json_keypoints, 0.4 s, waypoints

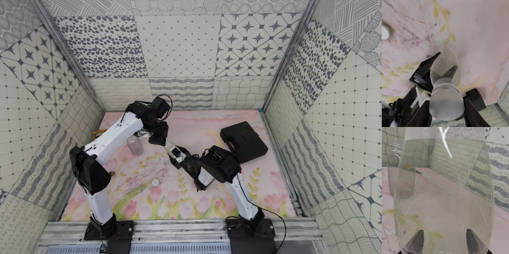R 363 43 80, 75 66 -5, 64 -72 26, 51. L 340 71 213, 16 -19 -97, 97 -12 19, 40. Camera -129 -58 879, 63 0 -77, -1 -100 -1
{"right": {"points": [272.3, -35.6, 86.0, 339.9, 68.6, 70.3, 385.5, 17.8, 88.9]}, "left": {"points": [320.3, 94.4, 329.5, 368.8, 67.6, 219.0, 310.7, 75.0, 207.8]}}

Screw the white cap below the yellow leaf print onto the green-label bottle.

{"right": {"points": [273.1, -35.0, 86.7, 342.3, 67.2, 71.8, 384.3, 20.4, 88.7]}, "left": {"points": [319.6, 88.2, 320.3, 367.8, 61.0, 210.0, 312.3, 68.8, 198.7]}}
